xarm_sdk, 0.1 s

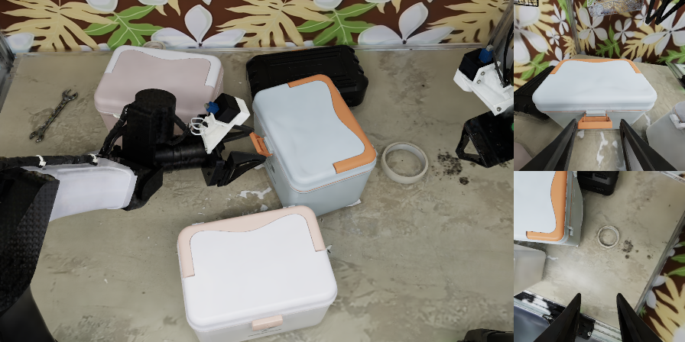R 286 -313 240, 32 15 -93, 40 -92 -1, 49. L 363 8 147, 30 -90 -31, -95 -31 -1, 59. Camera -98 16 789, 54 -2 -84, -3 -100 0
right.set_servo_cartesian([286.3, -312.6, 239.6, -179.5, -20.9, 23.4])
right.set_gripper_position(430)
left.set_servo_cartesian([362.8, 8.4, 147.0, -177.9, -71.8, -73.8])
left.set_gripper_position(520)

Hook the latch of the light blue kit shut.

right.set_servo_cartesian([286.6, -312.5, 239.9, -179.5, -21.0, 23.5])
right.set_gripper_position(424)
left.set_servo_cartesian([364.4, 7.2, 139.4, -181.5, -72.0, -70.5])
left.set_gripper_position(527)
